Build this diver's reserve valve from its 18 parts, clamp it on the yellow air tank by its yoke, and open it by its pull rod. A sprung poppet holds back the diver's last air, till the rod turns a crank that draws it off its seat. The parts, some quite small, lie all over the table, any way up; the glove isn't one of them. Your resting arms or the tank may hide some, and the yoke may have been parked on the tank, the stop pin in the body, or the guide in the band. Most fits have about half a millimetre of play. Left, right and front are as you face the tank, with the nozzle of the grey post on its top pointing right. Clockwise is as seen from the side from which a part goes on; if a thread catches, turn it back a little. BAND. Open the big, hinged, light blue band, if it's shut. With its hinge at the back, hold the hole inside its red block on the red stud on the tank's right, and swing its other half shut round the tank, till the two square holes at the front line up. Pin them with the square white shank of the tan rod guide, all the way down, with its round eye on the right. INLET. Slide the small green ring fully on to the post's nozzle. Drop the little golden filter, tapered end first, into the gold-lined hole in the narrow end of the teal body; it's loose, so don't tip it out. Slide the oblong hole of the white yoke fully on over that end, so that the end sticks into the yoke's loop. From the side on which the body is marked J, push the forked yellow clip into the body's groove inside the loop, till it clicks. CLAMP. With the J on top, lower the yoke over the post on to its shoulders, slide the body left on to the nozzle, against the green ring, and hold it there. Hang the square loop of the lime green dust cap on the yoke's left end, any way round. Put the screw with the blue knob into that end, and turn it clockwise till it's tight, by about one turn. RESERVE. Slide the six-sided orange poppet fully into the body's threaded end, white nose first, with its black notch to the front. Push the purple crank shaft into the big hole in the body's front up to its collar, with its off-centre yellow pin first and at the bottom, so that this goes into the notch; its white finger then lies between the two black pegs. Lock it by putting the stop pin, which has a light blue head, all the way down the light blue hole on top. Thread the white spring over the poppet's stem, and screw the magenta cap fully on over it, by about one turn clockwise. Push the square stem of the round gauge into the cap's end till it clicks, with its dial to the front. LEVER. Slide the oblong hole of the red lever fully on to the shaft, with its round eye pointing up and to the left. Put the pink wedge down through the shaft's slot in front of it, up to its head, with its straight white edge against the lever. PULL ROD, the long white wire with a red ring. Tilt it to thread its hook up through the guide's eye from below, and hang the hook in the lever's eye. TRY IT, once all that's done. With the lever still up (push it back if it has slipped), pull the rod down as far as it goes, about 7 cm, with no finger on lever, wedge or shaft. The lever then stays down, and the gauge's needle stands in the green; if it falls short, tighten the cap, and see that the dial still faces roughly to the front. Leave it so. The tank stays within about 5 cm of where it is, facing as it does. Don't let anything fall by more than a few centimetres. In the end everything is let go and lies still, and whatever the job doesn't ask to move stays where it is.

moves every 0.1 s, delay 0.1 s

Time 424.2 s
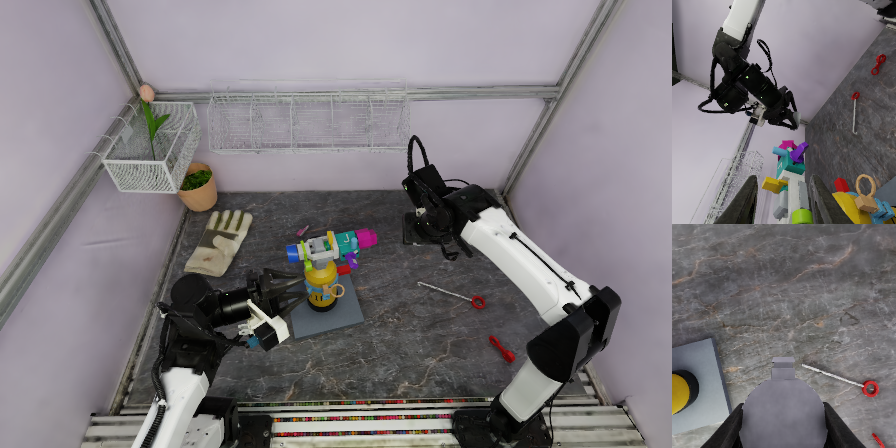C550 R548659371497588548600500506054 L488640327596498527511594468036

R452462434500448504490 L525489480525510501500
R452466432501448504490 L521494488517506500500
R453469429502448504490 L513497498509501500500
R453471425502447505490 L506497504505498500500
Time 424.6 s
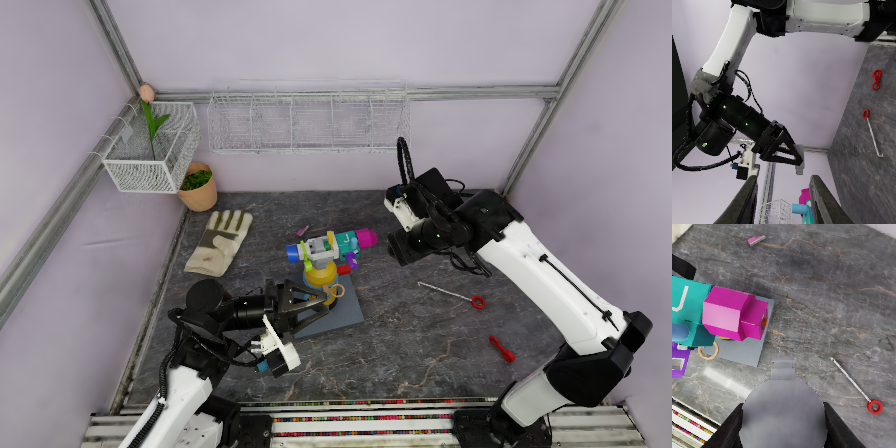C550 R533647352472587540584502554054 L498638317599495509506599491036

R459475429502451506490 L501497508503496499500
R464478434502456506490 L500496507502496499500
R472483444501464506490 L500496507501496499500
R476485451501470506490 L500497506501497499500
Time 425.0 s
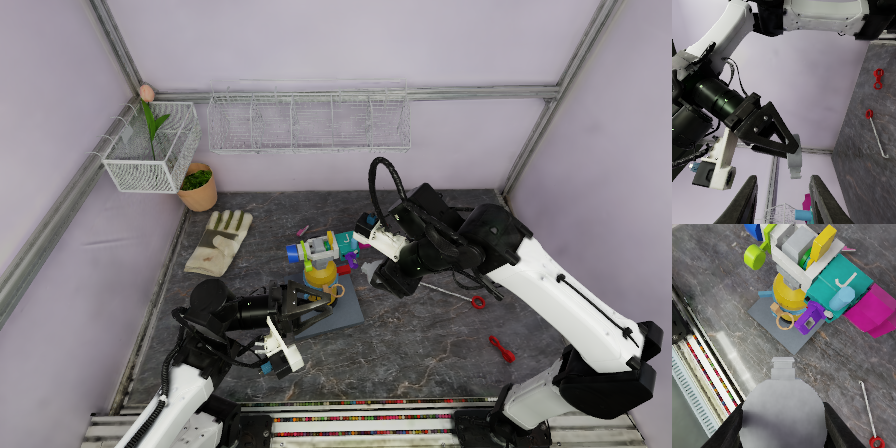C550 R520641332455586524550502587054 L498638318599494509506600494036

R482487460500476506490 L500497505
R485487466500480506490 L500497503
R491488476500486505490 L500498502
R494489484499491505490 L500498500
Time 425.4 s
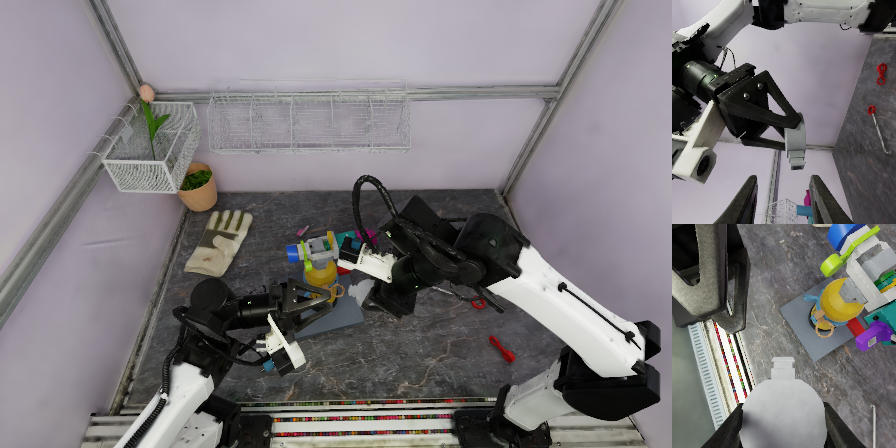C550 R515640321449585513529503596054 L498637319599494511507600495036

R497491490499495504490
R497492492499496504490
R497493492499497504490
R497493492499497504490
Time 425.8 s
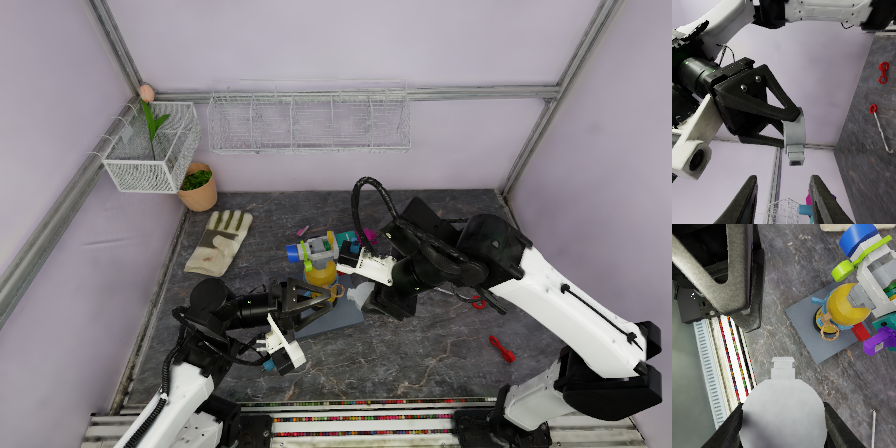C550 R514639320448585512526502597054 L498637319599494511507600495036

R497493493499497504490
R498494495499498504490
R499495498
R499497500
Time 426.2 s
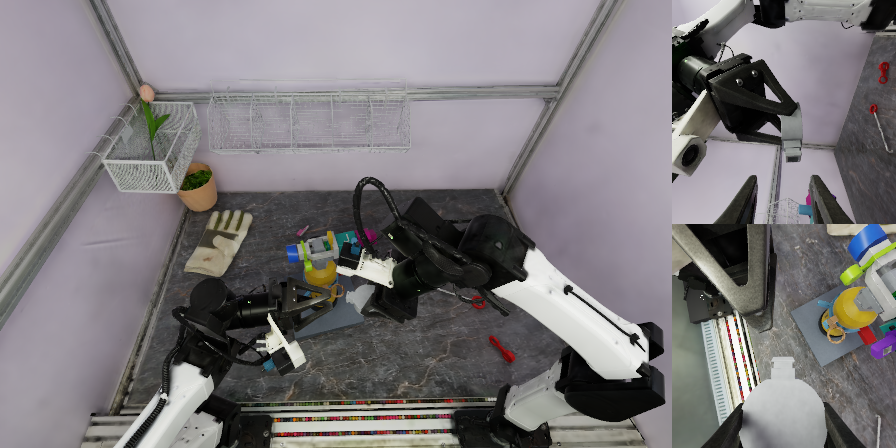C550 R514638318446584509523505597054 L498637319599494511507600495036

R498499501
R498501502
R499501502
R499502502
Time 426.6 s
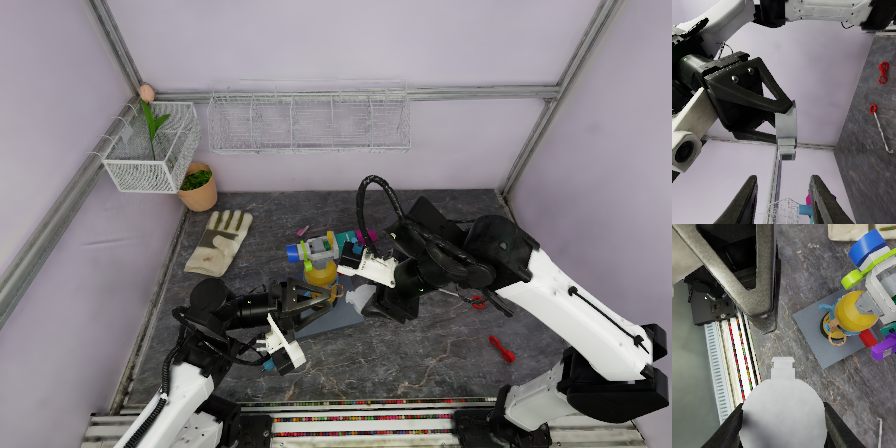C550 R514637318444583509522505597054 L498637319599494511507600495036

R500502502
R500503501
R501503501
R501503501
R501502501
